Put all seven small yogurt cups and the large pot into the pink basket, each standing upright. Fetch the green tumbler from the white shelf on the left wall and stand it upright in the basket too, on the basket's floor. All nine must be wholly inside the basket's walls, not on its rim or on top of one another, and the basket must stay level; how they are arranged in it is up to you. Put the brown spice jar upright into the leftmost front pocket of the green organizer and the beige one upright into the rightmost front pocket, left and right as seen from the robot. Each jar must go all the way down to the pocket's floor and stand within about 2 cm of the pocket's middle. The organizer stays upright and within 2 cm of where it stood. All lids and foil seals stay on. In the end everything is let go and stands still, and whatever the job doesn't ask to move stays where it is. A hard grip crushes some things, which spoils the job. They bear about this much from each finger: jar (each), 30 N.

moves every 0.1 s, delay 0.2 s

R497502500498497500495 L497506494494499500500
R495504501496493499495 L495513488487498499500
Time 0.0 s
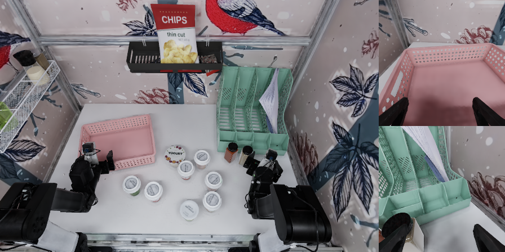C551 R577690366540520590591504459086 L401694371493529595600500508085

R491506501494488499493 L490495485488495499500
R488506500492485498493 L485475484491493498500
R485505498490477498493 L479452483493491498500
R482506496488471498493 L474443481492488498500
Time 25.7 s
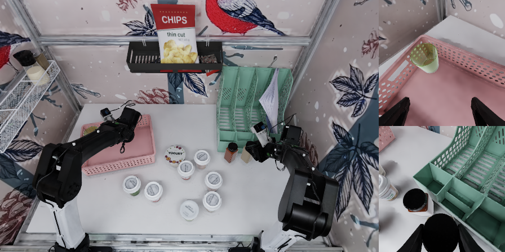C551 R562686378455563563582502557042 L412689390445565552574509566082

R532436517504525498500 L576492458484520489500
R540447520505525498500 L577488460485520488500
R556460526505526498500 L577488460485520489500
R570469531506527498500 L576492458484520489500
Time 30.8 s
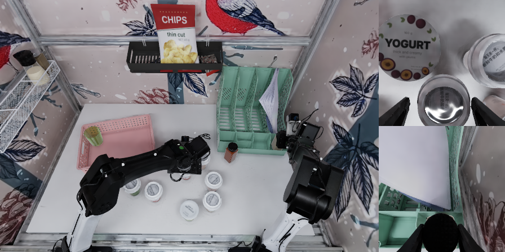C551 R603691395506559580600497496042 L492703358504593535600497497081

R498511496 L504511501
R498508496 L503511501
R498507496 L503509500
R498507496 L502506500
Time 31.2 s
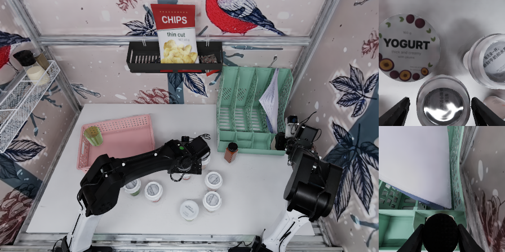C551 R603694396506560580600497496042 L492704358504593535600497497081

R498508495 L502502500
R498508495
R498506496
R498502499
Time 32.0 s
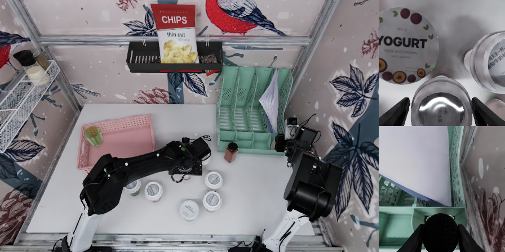C551 R603695395506559580600496495042 L492706358503594535600497498081

R498501499
hold
hold
R499501499499500501514 L500499500500500500495
R499501499499500501513 L500499500500500500495
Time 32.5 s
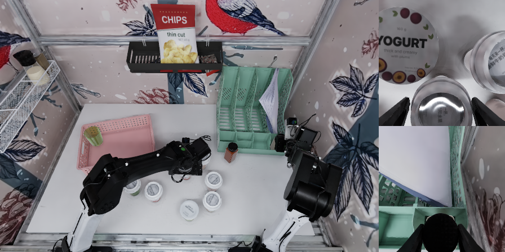C551 R602695395505559581600496496042 L492706358503594535600497498081

R499501499499500501508 L500500500500500500493
L500500500500500500493
R501502499 L500500500500500501493
L499500500500500501493
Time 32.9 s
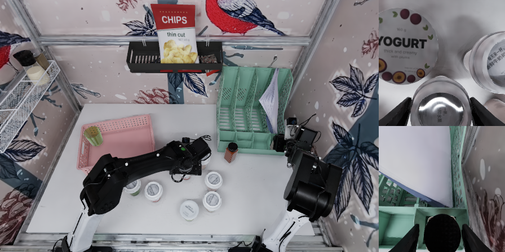C551 R602695395504559581600497497054 L493706358503594535600497498074

L499500500500500501495
L499500500500500500495
L499500500500500500506
hold
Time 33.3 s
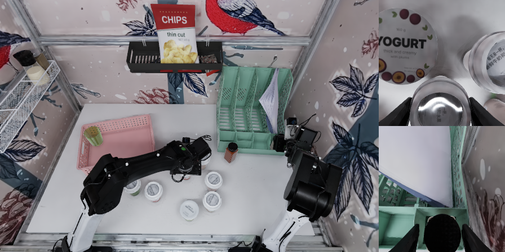C551 R602695395504559581600497497054 L493706358503594535600497498072

R499498495497501501500
R497495490495500502500
R497480486496500502500 L494494495498500503500
R498461484 L489488491496500505500
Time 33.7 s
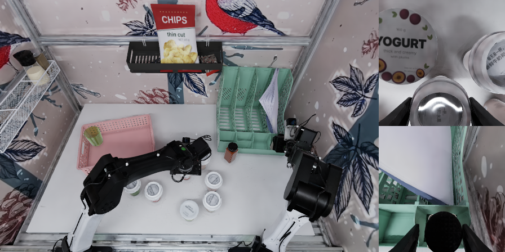C551 R601697394504561579600498497054 L493706358503594535600497498072

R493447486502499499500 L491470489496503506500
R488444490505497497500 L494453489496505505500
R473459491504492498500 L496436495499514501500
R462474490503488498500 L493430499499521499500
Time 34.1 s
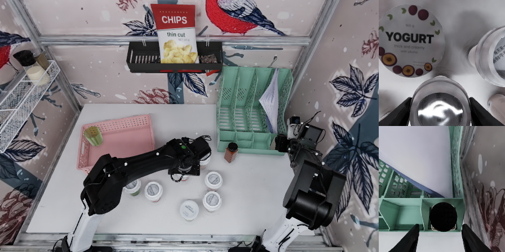C551 R601688389504563578600499496054 L491702356499595531600502497072

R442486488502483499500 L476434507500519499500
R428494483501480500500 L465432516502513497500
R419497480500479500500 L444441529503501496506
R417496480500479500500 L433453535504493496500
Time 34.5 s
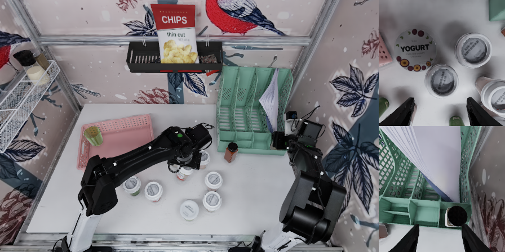C551 R590679387497560580600497506054 L491686358505595530598501481069

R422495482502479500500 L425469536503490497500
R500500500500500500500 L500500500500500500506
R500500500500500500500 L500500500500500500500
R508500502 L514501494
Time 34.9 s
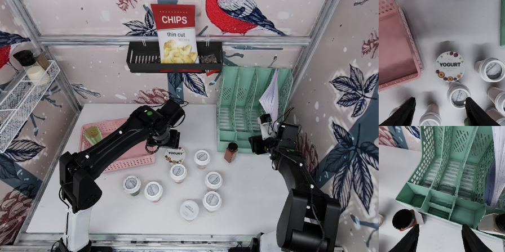C551 R565677382479559578596497527054 L470674370504594534600499491065

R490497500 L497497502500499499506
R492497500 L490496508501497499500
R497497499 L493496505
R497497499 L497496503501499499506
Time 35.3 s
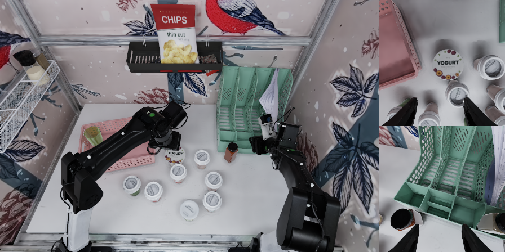C551 R567678383481560578597498526054 L474675368505594533599499488060

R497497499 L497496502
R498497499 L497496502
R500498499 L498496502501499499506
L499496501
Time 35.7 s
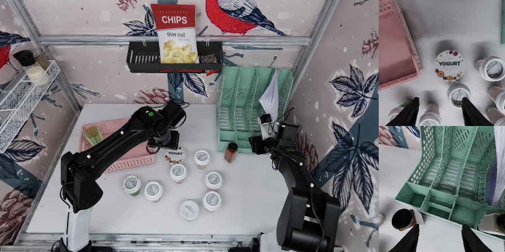C551 R567678383480560578596498526054 L473675369505594533599499488056

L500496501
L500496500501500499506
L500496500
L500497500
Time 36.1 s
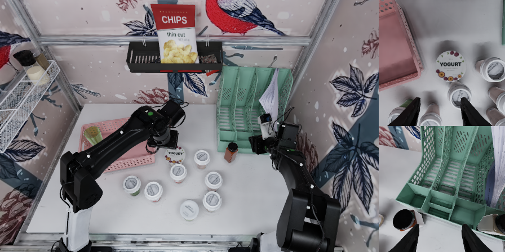C551 R567677382481559578596497526054 L473675369504594533599499489052

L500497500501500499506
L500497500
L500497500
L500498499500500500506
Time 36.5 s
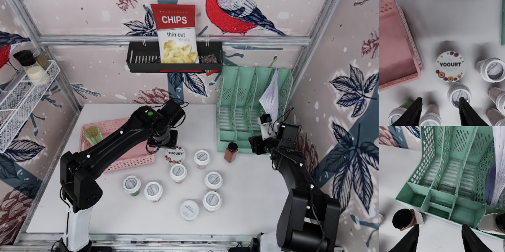C551 R567678382481560578597497526054 L473675369505594533599499489047

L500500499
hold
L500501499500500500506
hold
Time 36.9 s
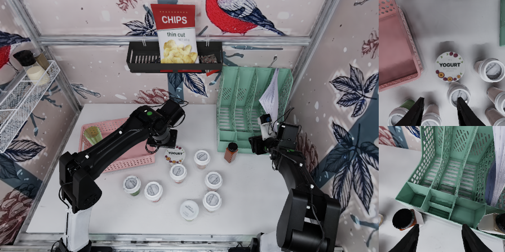C551 R567678382481560578597497526054 L473674369505594534599498489042

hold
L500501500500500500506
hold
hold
